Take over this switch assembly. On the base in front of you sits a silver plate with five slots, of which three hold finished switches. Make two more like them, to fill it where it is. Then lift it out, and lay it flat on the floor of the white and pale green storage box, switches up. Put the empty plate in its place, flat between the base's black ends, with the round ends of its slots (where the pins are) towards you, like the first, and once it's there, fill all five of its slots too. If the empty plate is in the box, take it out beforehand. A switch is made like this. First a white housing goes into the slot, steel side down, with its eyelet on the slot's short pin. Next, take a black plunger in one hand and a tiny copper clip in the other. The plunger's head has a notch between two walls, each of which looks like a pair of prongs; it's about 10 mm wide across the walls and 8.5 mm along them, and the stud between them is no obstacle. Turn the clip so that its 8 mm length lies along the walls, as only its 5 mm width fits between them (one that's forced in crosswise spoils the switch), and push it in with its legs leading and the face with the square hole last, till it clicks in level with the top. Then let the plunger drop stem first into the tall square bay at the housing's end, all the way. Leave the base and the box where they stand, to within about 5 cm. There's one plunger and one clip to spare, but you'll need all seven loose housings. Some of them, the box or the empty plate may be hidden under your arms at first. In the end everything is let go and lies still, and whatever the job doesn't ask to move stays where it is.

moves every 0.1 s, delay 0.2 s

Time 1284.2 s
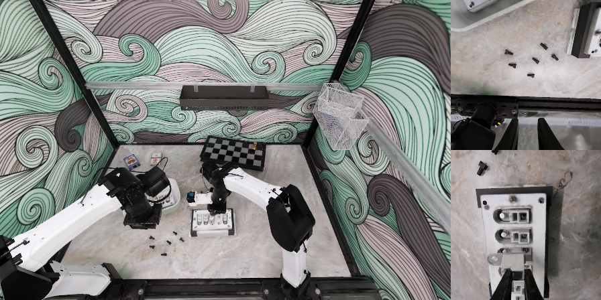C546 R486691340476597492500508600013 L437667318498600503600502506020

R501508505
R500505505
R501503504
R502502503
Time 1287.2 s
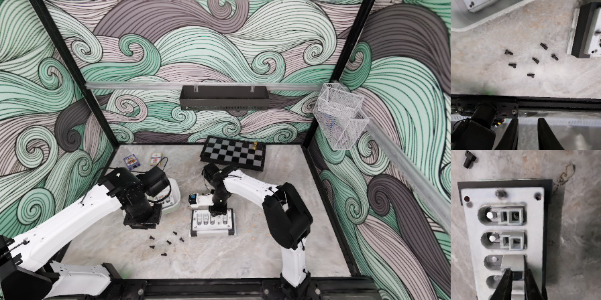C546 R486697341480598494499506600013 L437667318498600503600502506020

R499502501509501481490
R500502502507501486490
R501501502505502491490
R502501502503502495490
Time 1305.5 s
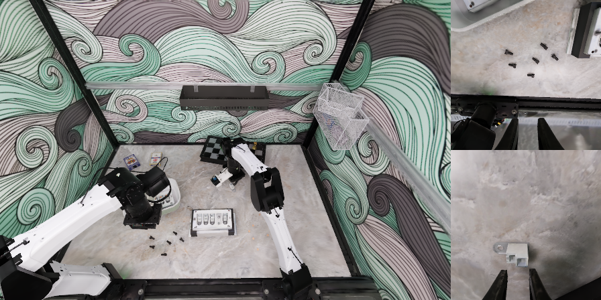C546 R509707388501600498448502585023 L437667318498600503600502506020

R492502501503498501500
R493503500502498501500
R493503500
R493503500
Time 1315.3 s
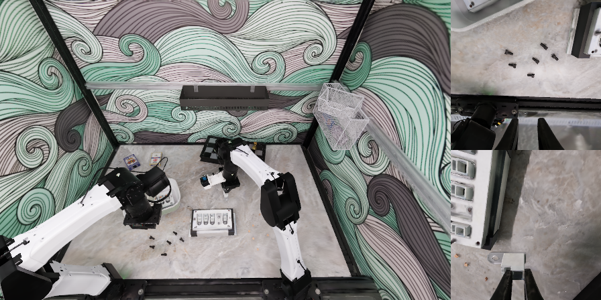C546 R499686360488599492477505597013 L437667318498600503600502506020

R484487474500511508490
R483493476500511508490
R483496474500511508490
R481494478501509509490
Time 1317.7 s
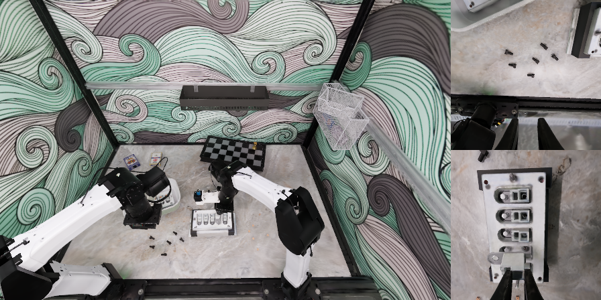C546 R492689340475597493500508600013 L437667318498600503600502506020

R500504502
R501508503
R501510503
R502513503
R503513502
R504515503
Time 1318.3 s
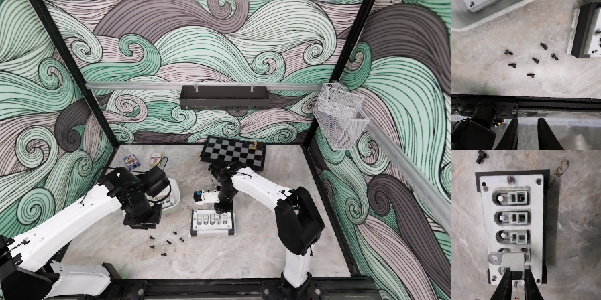C546 R491689340474596494500506600013 L437667318498600503600502506020

R504516503
R504516503
R504514502
R504513501
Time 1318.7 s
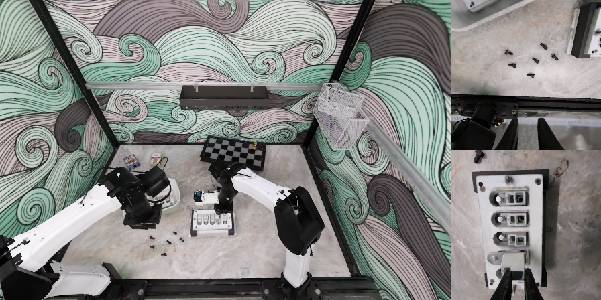C546 R491691341474596494500506600013 L437667318498600503600502506020

R504511500
R504511500
R504511500
R505511500497500498490
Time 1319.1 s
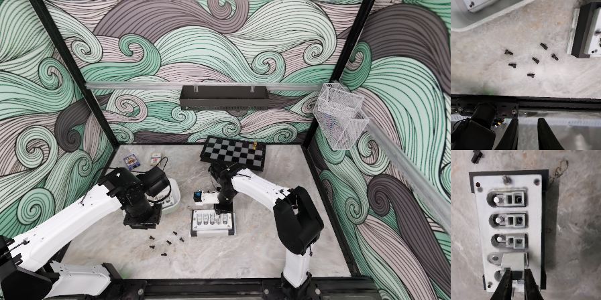C546 R491691341474596495500506600013 L437667318498600503600502506020

R504509500
R504506500
R502502501
hold
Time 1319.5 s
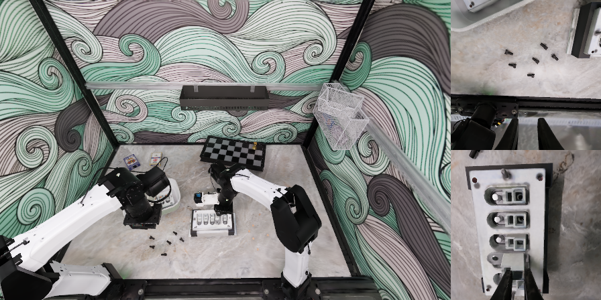C546 R492694341475597492500508600013 L437667318498600503600502506020

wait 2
R502499503
R505499505
R505499505
R503499503
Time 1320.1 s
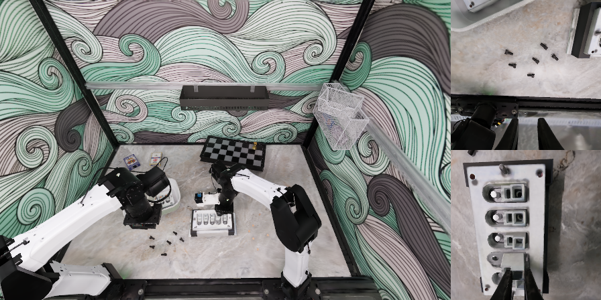C546 R493694342475596492500508600013 L437667318498600503600502506020

R502499502
R501501502
R500503502
R500504501
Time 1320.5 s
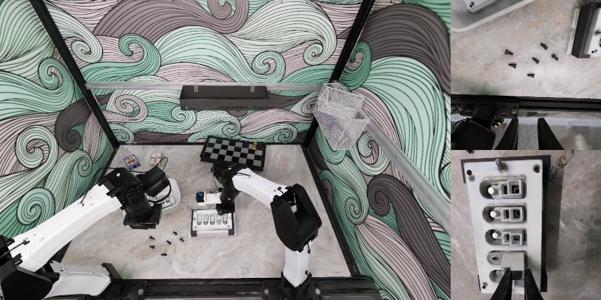C546 R493694342475596492500509600013 L437667318498600503600502506020

R499506501
R499505501
R499504501
R499503501
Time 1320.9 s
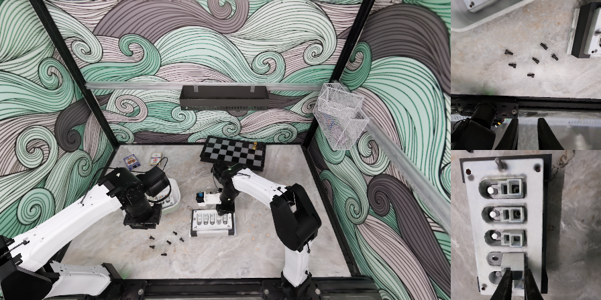C546 R493695342475596491500509600013 L437667318498600503600502506020

R500503501
R500502501
R499502501
R499502501
hold
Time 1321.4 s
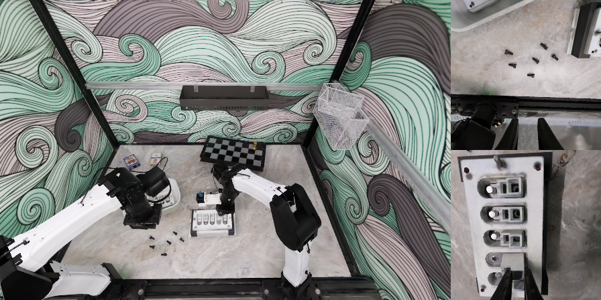C546 R493696342475596491500509600013 L437667318498600503600502506020

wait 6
R500501501502500495490
R498502500504499490490
R497503500505498486490
R496504501506498484490
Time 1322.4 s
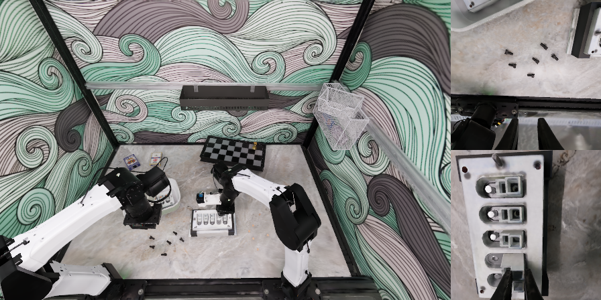C546 R493696342477597493500508600013 L437667318498600503600502506020

R496502501506499484490
R496502500506499484490
R497502500504500488490
R499501500502500493490
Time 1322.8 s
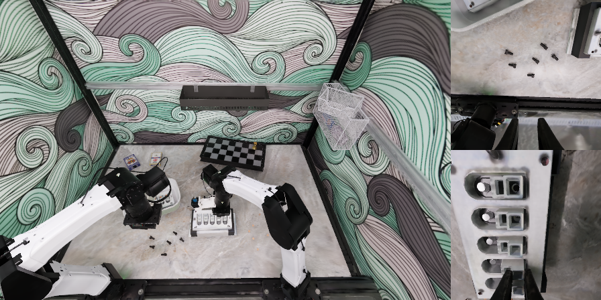C546 R492698341494600499498501600013 L437667318498600503600502506020

R499501500
R498501502
R498501501
R497501501
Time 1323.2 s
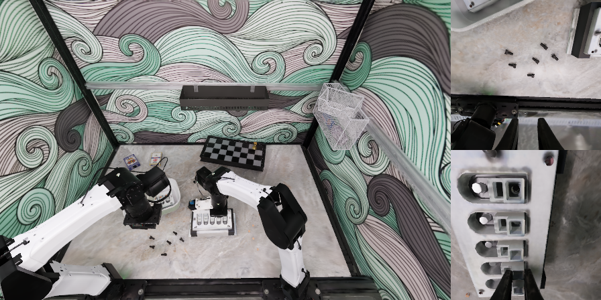C546 R492698341499600501498499600013 L437667318498600503600502506020

R498501501
R498501501
R498501501
R498501501
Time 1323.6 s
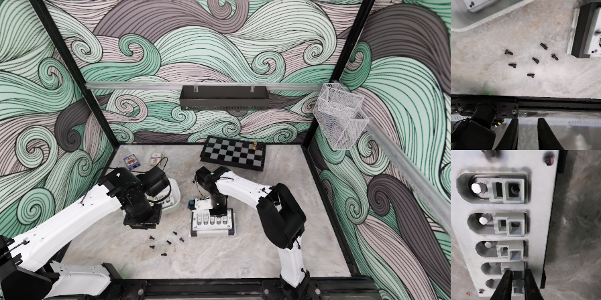C546 R492698341500600500498500600013 L437667318498600503600502506020

hold
hold
hold
R500500500 L503502497503508497500
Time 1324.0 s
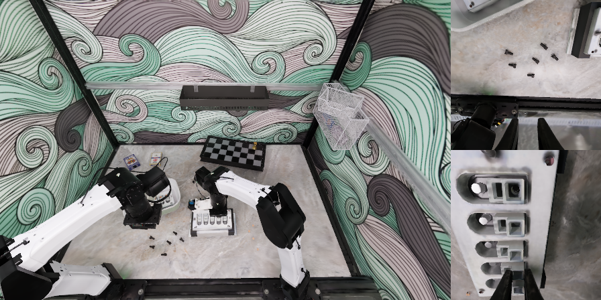C546 R492698341501600500498500600013 L437667318498600503600502506020

L506505495505515495500
R500500500500500501514 L508511494507521493500
R500500500500500501507 L511515495508525492500
R500500500500500500505 L511519496507527492500
R503498498 L512520498507528493500
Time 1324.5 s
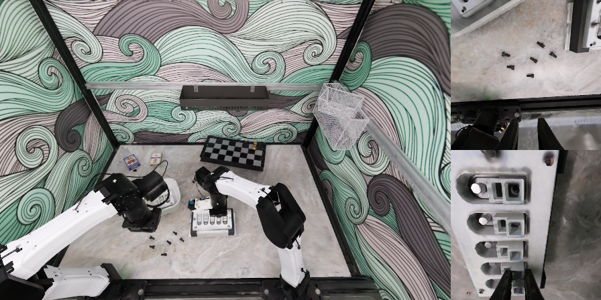C546 R491698342500600501498499600021 L438671315503600508599498488020

R503498498 L512520499507529492500
R502498498 L512520499508529492500
R504493497 L511520499508529492500
R506487495498500498500 L511520500508529492500
